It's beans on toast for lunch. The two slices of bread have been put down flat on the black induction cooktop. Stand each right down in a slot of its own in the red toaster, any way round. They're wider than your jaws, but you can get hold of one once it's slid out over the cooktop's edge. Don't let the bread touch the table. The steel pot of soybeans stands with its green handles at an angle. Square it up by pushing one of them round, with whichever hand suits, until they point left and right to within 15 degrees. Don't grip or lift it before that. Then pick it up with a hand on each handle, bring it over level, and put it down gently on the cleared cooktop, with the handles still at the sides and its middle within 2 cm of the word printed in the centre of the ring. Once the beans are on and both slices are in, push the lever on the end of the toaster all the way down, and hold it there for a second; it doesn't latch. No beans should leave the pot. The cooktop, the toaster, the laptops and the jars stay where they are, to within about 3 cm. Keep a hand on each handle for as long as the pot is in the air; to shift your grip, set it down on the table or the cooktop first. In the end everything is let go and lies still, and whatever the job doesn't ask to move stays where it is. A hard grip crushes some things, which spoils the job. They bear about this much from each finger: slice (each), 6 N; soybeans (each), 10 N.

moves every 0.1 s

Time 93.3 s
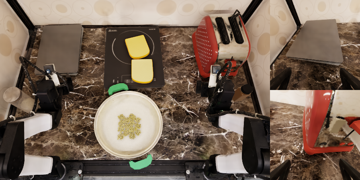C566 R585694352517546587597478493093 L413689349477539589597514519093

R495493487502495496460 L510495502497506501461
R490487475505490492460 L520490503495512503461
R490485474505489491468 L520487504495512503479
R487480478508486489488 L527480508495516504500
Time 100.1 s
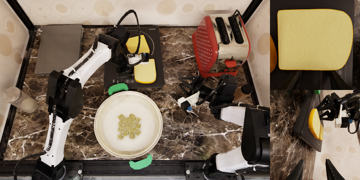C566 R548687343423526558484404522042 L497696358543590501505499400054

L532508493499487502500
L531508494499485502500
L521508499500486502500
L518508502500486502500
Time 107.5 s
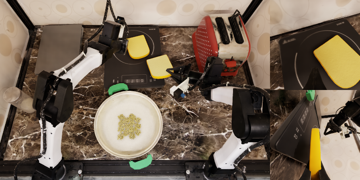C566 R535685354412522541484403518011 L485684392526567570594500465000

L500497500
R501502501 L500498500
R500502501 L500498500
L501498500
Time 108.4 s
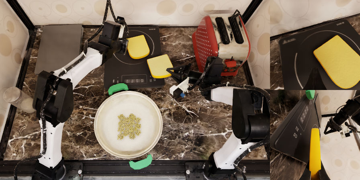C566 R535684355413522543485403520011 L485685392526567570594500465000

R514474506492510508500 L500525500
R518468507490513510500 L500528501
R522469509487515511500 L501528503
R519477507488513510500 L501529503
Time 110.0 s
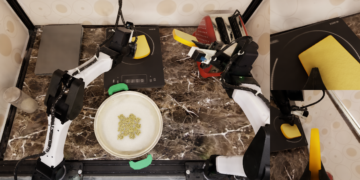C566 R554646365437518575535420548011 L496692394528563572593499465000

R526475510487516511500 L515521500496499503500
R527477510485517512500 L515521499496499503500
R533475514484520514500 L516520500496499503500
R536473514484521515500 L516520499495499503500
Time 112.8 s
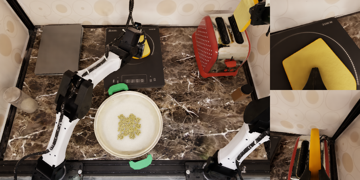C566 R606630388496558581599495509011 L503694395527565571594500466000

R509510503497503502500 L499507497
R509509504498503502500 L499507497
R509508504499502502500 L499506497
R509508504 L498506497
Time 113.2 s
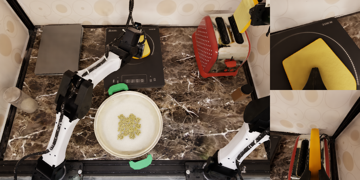C566 R607631388496560580600496508011 L503694395527565572594500466000

R507507504 L498506497
R504504504 L499507497
R500500503 L498506497
R500496502 L498507497
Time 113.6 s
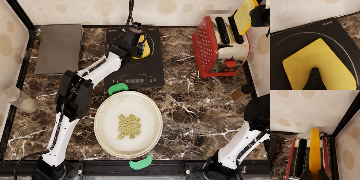C566 R608633389496561579600498507011 L503694395526565572594500466000

R500495501 L498506497
R499496501 L498506497
R499497501 L498506497
R499498500 L498506497
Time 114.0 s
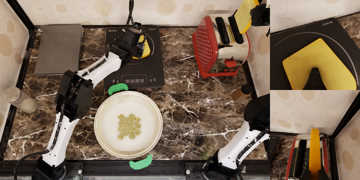C566 R609632389497560580600497507011 L503694395527565572594500466000

L498507497
L498506497
L498506497
R498509499500501499500 L498491497
R498518499 L498477497
R498517498 L498476497
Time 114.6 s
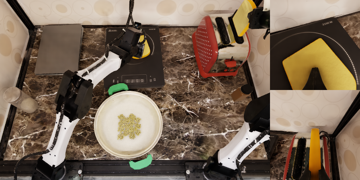C566 R609639389496562578600498507011 L503694395526566571594500466000

R501511498 L489468497
R501505498504502497500 L480462498
R501514497504502497500 L467462498
R501521497504502497500 L456463496
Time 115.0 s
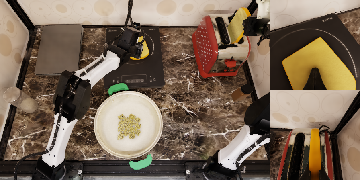C566 R609648389496563577600499506011 L500693392527569568593499464000

R501512499504502497500 L460464499503500499500
R502511501505502497500 L461472504504499499500
R502508502506501497500 L466477507506499499500
R501508500505501497500 L469478506506498499500
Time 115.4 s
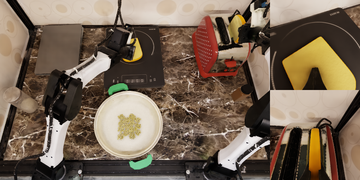C566 R609657389496563578600498506011 L493694390529569566593498462000

R501507499504501498500 L473483508505497500500
R501500500504501497500 L477489509504497501500
R501498499504501498500 L480493508504496502500
R501498498503501498500 L479496507503496502500
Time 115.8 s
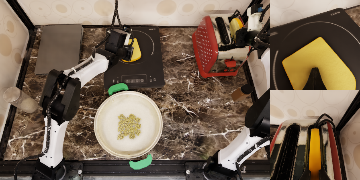C566 R609661389497561579600498506011 L492694390531567567592497461000

R501497497502501498500 L480497507503496502500
R500496496 L480500507502496502500
R499496496 L480503507501496503500
R499496495 L479506506500496503500
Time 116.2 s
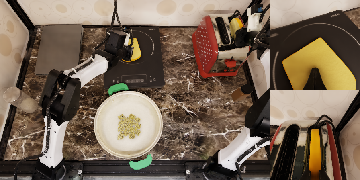C566 R609661390497560580600497506011 L492694391531565569592497461000

R499496495 L479509505500496503500
R500496495 L479512505499496503500
R500496495 L479512504498496504500
R500496497 L479511504498496504500
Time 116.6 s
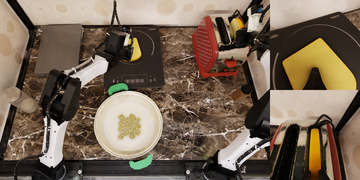C566 R609660389498560580600497506011 L492694391532564570592497461000

R500497498 L479512503497496504500
L479511503497496504500
L479512503497496504500
L479512503497496504500
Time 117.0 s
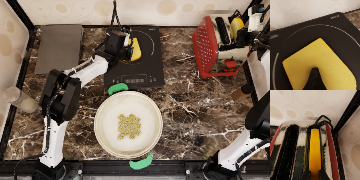C566 R609660389499560580600496505011 L492694391532564570592497461000

L479511503497496504500
L479512503497496504500
L479512503497496504500
L479512503497496504500
L479512503497496504500
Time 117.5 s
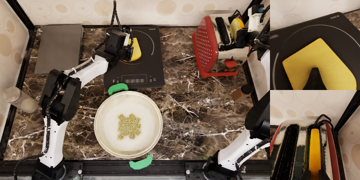C566 R609660388498561580600496505011 L492694391532563570592497461000

L479512503497496504500
L479512503497496504500
L479512503497496504500
R500500500 L500500500500500500500
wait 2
L496501501
L496501502
L495501502
L495501502
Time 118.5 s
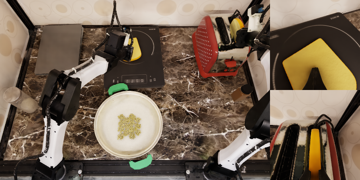C566 R609660388498561580600496505011 L492694391532563571592497461000

L495501502
L496501501
L496501501
L496501501
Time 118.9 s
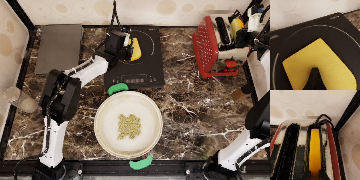C566 R609660388498561579600496505011 L492694391532563571592497461000

L495501502
L495501502
L495501502
L496501501
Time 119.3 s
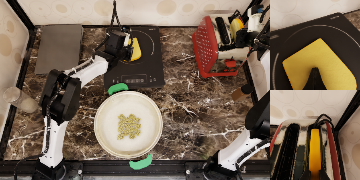C566 R609660388498561579600496505011 L492694391532563571592497461000

L497501501
L497501501
L498501500
hold
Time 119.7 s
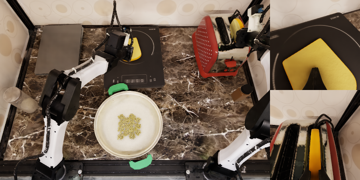C566 R609660388498561580600496505011 L492694391532563571592497461000

R500499500500500500531
R500500500500500500531
R500500500500500500517
hold
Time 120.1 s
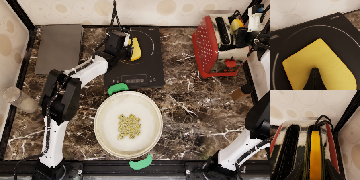C566 R609660389499560580600496505041 L492694391532563571592497461000

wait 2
R500491489 L505500496499501500500
R501480479 L512500493499502500500
R501477475 L514500492500503500500
R497475470500498499500 L519499489500504500500
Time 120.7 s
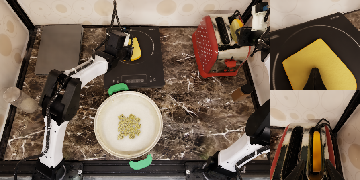C566 R609652384499558582600495505041 L492694391531563571592497461000

R495481466500496498500 L527498485500506500500
R493492469498495498500 L529499483499506500500
R486498471501491495500 L538499478499509499500
R480503473505486491500 L547498473499511498500
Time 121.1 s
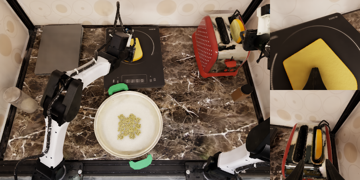C566 R606646374497555583599491510041 L494694390530562572592500461000

R474506472507483488500 L553498468498513498500
R473499476511481485500 L556500465497514498500
R473493479514480484500 L556501462497515498500
R472493481516480484500 L553501462497515498500
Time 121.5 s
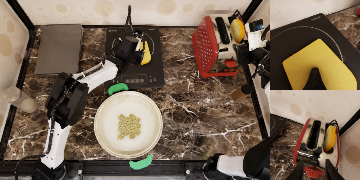C566 R597648364489549586594477525041 L506693384536561570589500455000

R472497483516480484500 L550501462496514498500
R471500484515479483500 L548501462496514498500
R472503487515479483500 L545501463496513498500
R471505489515479483500 L544501462496513498500
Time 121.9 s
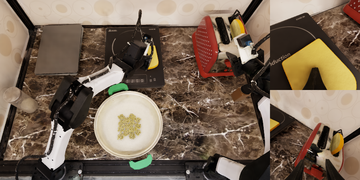C566 R590649357479539589583459538041 L514693378540562568586500449000

R469509491515479484500 L542501463496513498500
R468511492515479484500 L540501463496513499500
R469513494515479484500 L537501465496512499500
R470513495516479483500 L536501465496512499500
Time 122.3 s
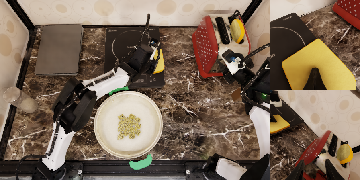C566 R581654353467532589568443546041 L521693373544562565583500444000

R470515496516479483500 L527501473496510499500
R469518497516479484500 L519501480496508499500
R469521498515479484500 L514500484497507498500
R470526500514479484500 L514499485497506498500
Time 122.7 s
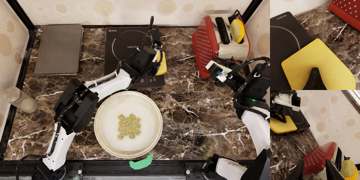C566 R572660351454525585547426548041 L523694371545562564582500442000

R471530500514479484500 L513498485497506498500
R471531500514480484500 L514497485497506498500
R471531499514480484500 L513497485497506498500
R471530498514480484500 L513497485497506498500
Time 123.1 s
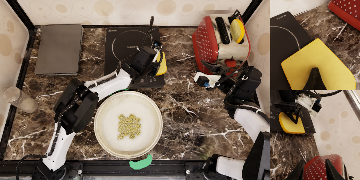C566 R564668351441522578526414544041 L524694371545562564582500442000

R471530498514480484500 L513497486497506498500
R471532497514480485500 L513498486497506498500
R472532496512481486500 L511497487498505498500
R476531496510483487500 L510497488498505499500
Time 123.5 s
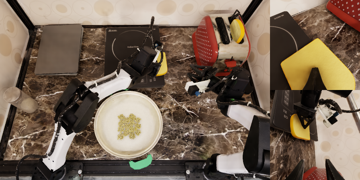C566 R555676351431522569505406534041 L525694370547562563581499441000

R480527496509485489500 L509497489498504499500
R487520497505489493500 L507497491498503499500
R488518498504491494500 L505497493499503499500
R489515499503492495500 L504497494
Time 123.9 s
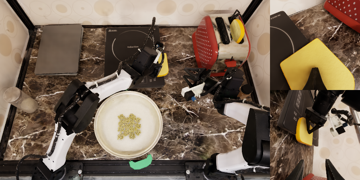C566 R552680349426523563493404526041 L526694369548563562580498440000

R488517500502492495500 L503497494
R490517500501493496500 L503497494
R491515501501494497500 L503497495
R491515500500494497500 L502497495
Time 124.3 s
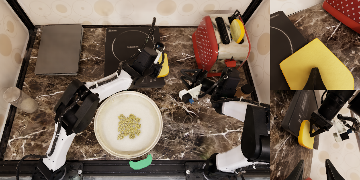C566 R549683349424523560487403521041 L526694368549563561579498439000

R491515501500494497500 L501497497
R492513501499495498500 L500498498
R495512501498496499500 L499498501
R496511500496497500500 L498497502
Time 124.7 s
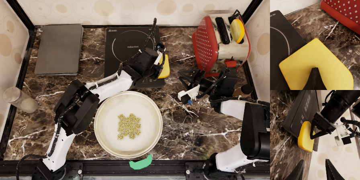C566 R548683349422524558484403517041 L527694367550563559578497437000

R497510500496498500500 L498498502
R497511501495498500500 L498498502
R497511500495498501500 L498498503
R497510500495498501500 L498498503
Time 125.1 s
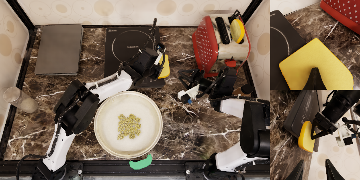C566 R547685350422524557483403518041 L527694367550563559578497437000

R498507498496499501500 L498498503
R499503499 L498498503
L498498503
L498498503
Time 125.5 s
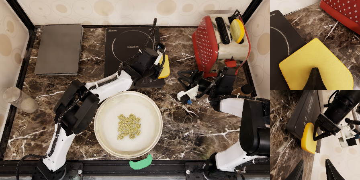C566 R547686349421526556484404521041 L527694367550563559578497437000

L498498503
L498498503
L498498503
L499499503500494500500
L500501503500488500500
L500502503500483500500
L500502504500480500500
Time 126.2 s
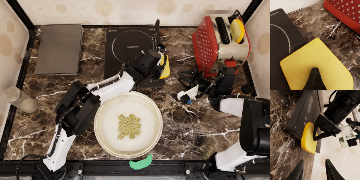C566 R547686349421526556484404521041 L527694366545564562582498443000

L500502505501479499500
L500503508501478498500
L499499510502480498500
L499495511502483497500
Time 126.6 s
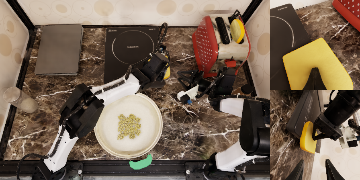C566 R547686349421526556484404521041 L528694365533566568590500457000

L499485510502488497500
L500475511503491497500
L500460513504493496500
L500445515506494495500
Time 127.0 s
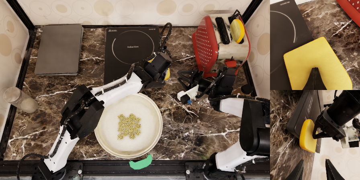C566 R547686349421526556484404521041 L527693362528571565592501460000

L501447518508494493500
L503450520510494491500
L506452522511494489500
L508451524513494488500
